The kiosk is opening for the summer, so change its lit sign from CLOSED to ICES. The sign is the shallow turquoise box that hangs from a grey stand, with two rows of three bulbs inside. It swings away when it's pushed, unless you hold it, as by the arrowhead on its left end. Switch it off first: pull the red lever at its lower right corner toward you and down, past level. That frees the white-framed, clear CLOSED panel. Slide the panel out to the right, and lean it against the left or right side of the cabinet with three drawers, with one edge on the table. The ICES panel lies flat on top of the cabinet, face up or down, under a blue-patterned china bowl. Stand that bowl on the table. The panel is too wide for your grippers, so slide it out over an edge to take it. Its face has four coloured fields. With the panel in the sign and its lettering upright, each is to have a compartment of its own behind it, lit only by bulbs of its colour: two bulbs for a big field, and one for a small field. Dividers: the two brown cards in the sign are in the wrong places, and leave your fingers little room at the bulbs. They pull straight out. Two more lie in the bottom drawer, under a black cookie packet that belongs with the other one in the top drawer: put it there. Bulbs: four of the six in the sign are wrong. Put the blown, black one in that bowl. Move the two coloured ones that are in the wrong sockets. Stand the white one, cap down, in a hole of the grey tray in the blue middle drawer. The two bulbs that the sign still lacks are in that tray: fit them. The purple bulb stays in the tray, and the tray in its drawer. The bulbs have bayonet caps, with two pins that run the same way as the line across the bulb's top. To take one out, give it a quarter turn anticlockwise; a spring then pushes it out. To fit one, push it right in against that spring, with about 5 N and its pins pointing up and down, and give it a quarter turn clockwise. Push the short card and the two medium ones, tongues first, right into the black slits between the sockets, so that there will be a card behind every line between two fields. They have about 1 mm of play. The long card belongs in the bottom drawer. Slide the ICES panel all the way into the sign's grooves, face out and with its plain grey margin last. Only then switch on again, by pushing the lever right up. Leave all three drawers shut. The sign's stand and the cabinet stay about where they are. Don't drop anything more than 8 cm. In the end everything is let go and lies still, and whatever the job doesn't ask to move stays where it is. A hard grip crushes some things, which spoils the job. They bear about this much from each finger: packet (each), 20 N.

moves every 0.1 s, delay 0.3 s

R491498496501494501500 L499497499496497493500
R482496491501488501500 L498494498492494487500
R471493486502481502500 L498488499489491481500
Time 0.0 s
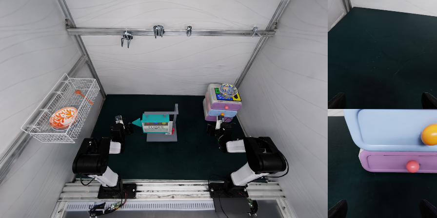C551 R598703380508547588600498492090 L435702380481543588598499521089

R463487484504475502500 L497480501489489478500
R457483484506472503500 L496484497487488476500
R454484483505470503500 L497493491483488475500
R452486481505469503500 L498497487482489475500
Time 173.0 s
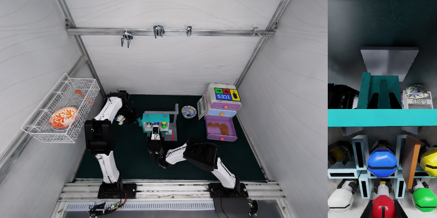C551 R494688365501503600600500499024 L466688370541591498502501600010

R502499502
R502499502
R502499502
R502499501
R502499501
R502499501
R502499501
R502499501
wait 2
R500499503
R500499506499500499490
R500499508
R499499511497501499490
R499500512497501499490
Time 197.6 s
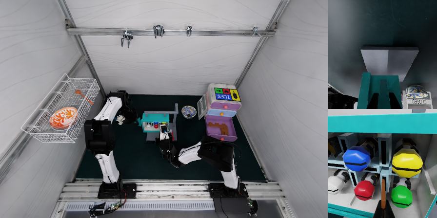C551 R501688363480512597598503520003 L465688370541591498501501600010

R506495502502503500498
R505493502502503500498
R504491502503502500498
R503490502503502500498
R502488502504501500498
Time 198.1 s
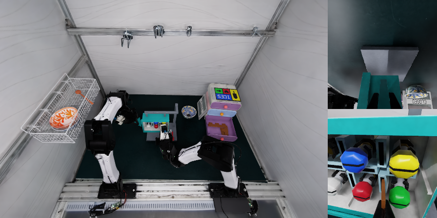C551 R502687363480512597598503520003 L465688370541591498501501600010

R501486502505501501498
R501486503504501503498
R501486504504501504498
R501488504503501506498
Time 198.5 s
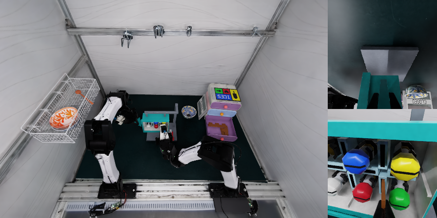C551 R502687363480511597598499520003 L465688370541591498501501600010

R501490505502500506498
R501491506501500506498
R501493507501500506498
R501493506501500506498
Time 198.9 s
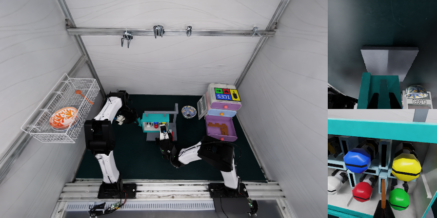C551 R502687363480511597598497520003 L465688370541591498501501600010

R502492505501501506498
R502492505501501506498
R502492505501501506498
R502492505501501505498
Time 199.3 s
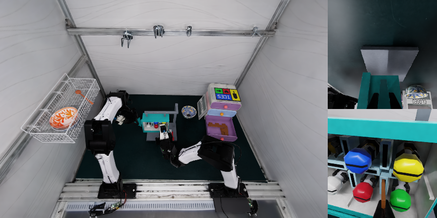C551 R501687363479511597598497522003 L465688370541591498501501600010

R503492505501502505498
R502492504501502505498
R502492502502502504498
R502492502502502504498
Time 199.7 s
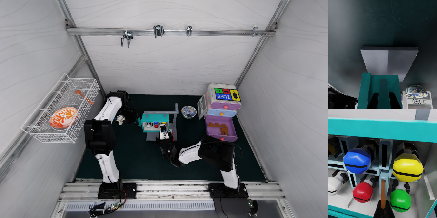C551 R501687364478511597598498522003 L465688370541591498501501600010

R502492502502502503498
R502492502502502503498
R502492502502502503498
R501492502502502503498
R502493502502502503498
R501493502502502503498
R501493502502501503498
R501493502502501503498
R501493502501501502498
R501493502501501502498
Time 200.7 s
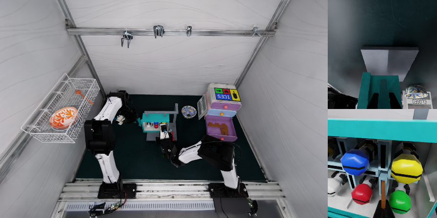C551 R501687364478511597598500522003 L465688370541591498501502600010

R501493502500503502498
R500493502499505502498
R499493502498507501498
R498494502498509500498
R498494501497509500498
